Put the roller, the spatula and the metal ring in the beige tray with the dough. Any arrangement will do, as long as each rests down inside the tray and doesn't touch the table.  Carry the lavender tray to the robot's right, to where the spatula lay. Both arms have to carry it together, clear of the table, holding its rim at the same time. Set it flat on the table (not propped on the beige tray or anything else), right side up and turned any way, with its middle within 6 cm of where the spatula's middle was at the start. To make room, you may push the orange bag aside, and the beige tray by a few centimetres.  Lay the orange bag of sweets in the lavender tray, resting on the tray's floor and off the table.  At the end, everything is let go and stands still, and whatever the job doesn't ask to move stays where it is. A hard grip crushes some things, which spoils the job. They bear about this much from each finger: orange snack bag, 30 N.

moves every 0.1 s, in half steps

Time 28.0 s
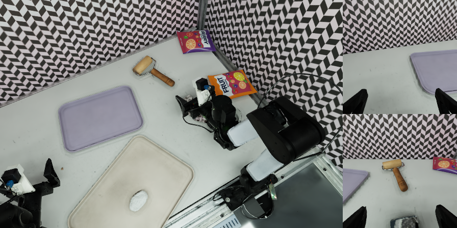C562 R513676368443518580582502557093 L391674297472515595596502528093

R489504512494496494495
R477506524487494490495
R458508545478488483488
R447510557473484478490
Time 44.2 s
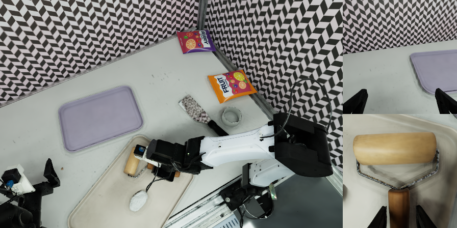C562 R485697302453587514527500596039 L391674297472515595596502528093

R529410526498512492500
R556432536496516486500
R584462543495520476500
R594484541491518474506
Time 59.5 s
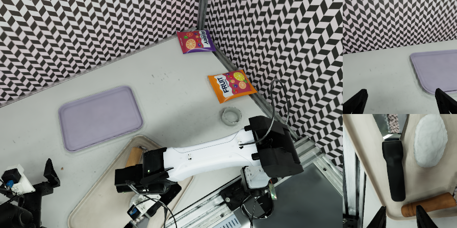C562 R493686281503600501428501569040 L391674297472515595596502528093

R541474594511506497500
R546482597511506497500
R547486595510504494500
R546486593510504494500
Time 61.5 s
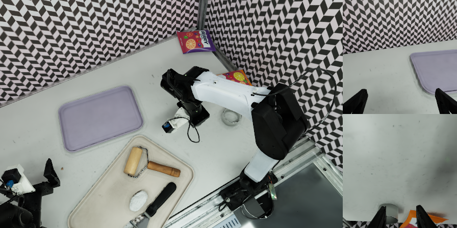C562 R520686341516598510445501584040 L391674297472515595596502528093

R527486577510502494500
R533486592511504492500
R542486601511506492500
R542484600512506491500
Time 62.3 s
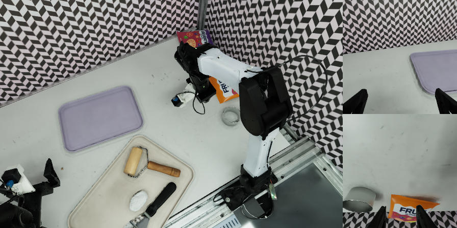C562 R529686366521597512452499588040 L391674297472515595596502528093

R535486568508502491500
R531486559506504490500
R530486549506506490500
R531486543506506490500
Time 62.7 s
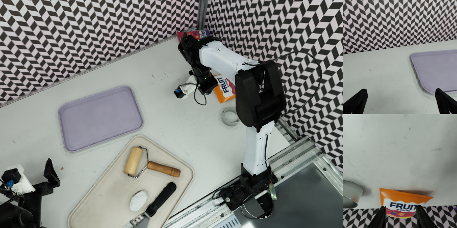C562 R532686375524596514454498589040 L391674297472515595596502528093

R531486534504506489500
R530486528504508489500
R526486526504508489500
R526486524504510489500
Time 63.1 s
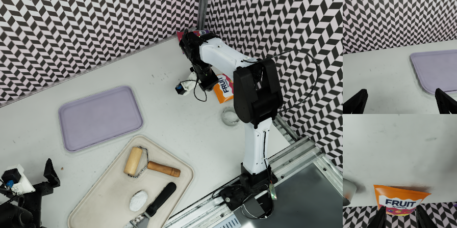C562 R533686379526595515455498590040 L391674297472515595596502528093

R526486519504510489500
R526486519504512489500
R528486520504514489500
R525486516504512489500
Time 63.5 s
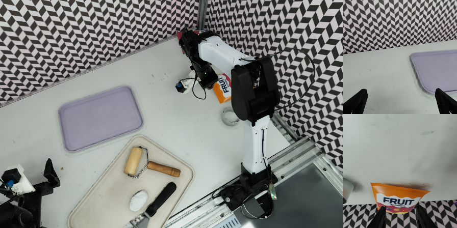C562 R534686382529594515457499590040 L391674297472515595596502528093

R524486511503510490500
R522486506502508492500
R519486506504508493500
R518486508504506493500
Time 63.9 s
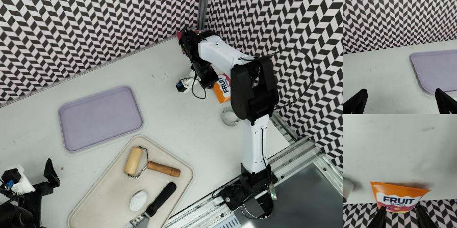C562 R535686382530594515458499591040 L391674297472515595596502528093

R518486508504506493500
R517488507503506495500
R512494502
R507498499
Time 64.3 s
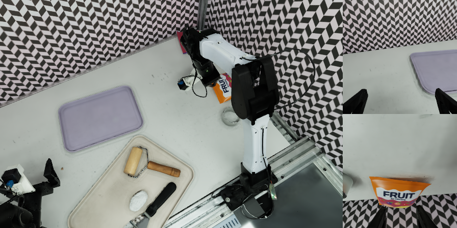C562 R537684383533593515461499592040 L391674297472515595596502528093

hold
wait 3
R499518502
R499534502
R500552504
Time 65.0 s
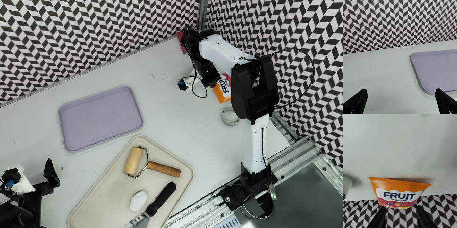C562 R537686383534593515461499592040 L391674297472515595596502528093

R501562503
R500558504
R499548506
R498538508
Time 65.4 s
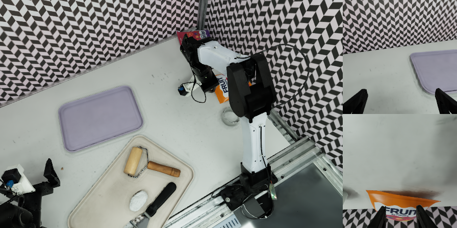C562 R538694383534593514461501592040 L391674297472515595596502528093

R498532508
R499530506
R501528503
R502528501
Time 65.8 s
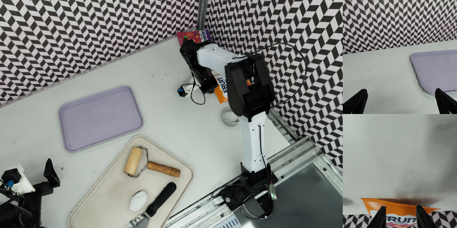C562 R537697383534593515461499592040 L391674297472515595596502528093

R500528500
R500526500
R501522498
R501516498
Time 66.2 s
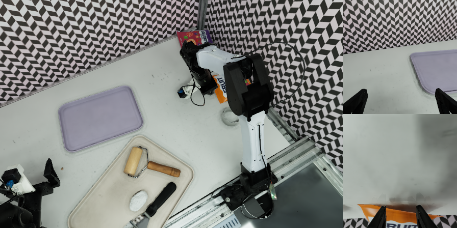C562 R537699384534593515461499592040 L391674297472515595596502528093

R501512498
R501510498
R502510497
R502510497
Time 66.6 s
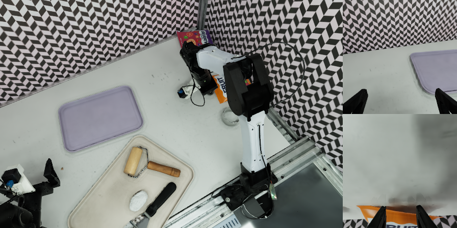C562 R537700384534593515461499592040 L391674297472515595596502528093

R502508497
R500504500
hold
hold
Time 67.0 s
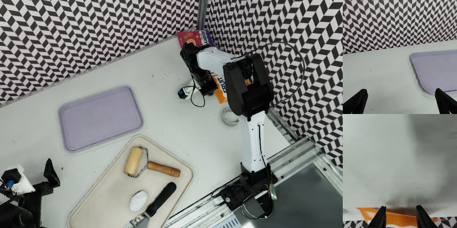C562 R538701383534593515462499592040 L391674297472515595596502528093

R511502504
R523502508
R536502513
R543500517
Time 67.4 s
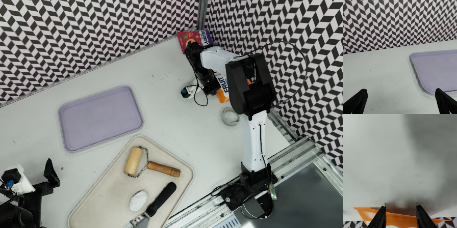C562 R541701385534593515463499593040 L391674297472515595596502528093

R539498517
R534498517
R519496511
R506496506
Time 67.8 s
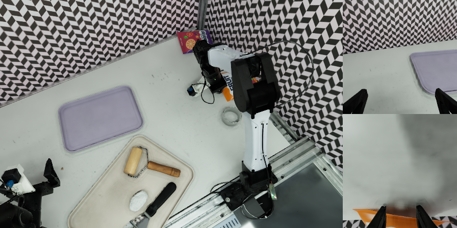C562 R547702387534593514463499593040 L391674297472515595596502528093

R493486501
R486476497
R479444493
R474412490
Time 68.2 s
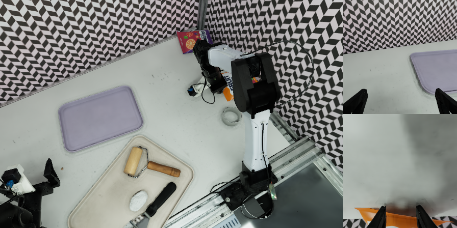C562 R547701386535593513463501593040 L391674297472515595596502528093

R471380490
R469360490506498501500
R480386486
R489420482
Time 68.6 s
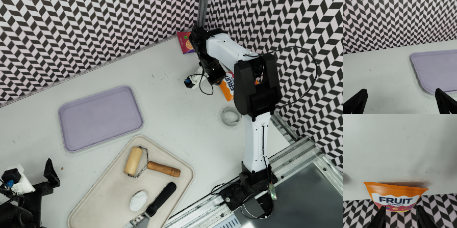C562 R543687387534593515461499592040 L391674297472515595596502528093

R496454482
R498468487
R494468494
R492468498
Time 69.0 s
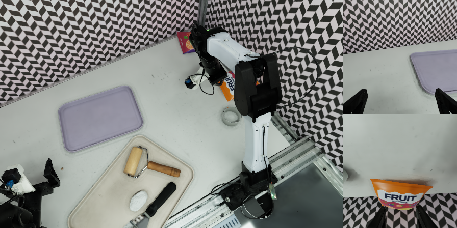C562 R544686385535593513462502592040 L391674297472515595596502528093

R493470501506500501500
R495474502506500501500
R499482502
R502492501
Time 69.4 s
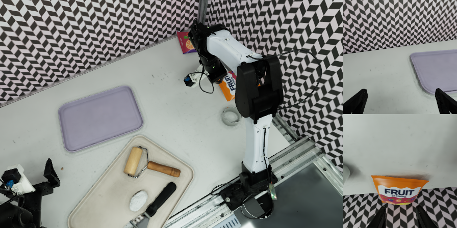C562 R543682385534593515462499592040 L391674297472515595596502528093

hold
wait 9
R507504488499506506500
R516504472496510511500
R528506447495518518500
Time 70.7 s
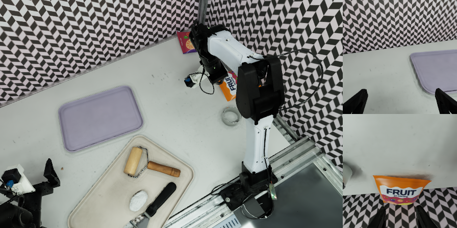C562 R544682383534593514463499593040 L391674297472515595596502528093

R537504427493524524500
R528500442494520522500
R524502445497522526500
R520508445497520526500
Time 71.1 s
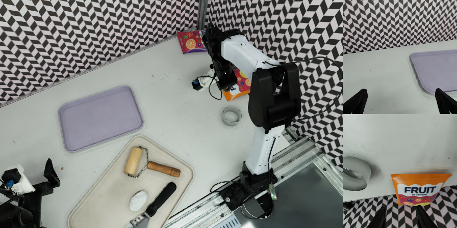C562 R550681374526596509474498596040 L391674297472515595596502528093

R521512438493520524500
R518508448496520523500
R510506462498518524500
R507510463496516523500
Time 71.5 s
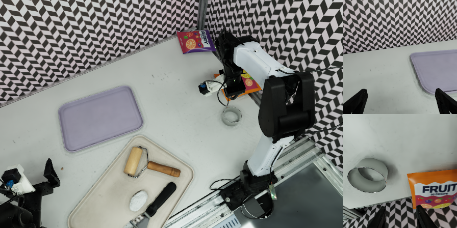C562 R555681366519598505483498599040 L391674297472515595596502528093

R506508469497514521500
R501508473497514521500
R499508477497516521500
R498508478499518522500
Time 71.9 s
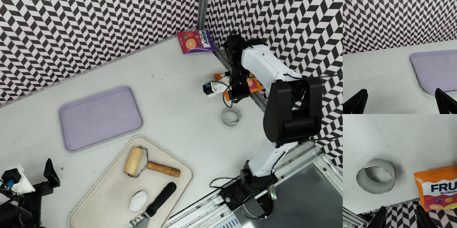C562 R557682363512599503490498600040 L391674297472515595596502528093

R497508480497516521500
R496508479497516521500
R495506481499516522500
R494506483499512518500
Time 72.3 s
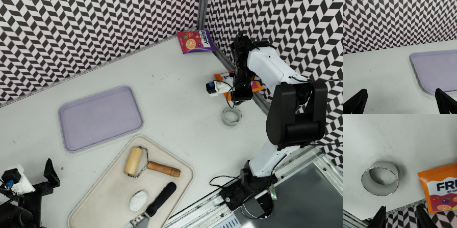C562 R558682361506600502497498600040 L391674297472515595596502528093

R492506489499508513500
R490506494499504511500
R490508494498502508500
R492508493498502508500
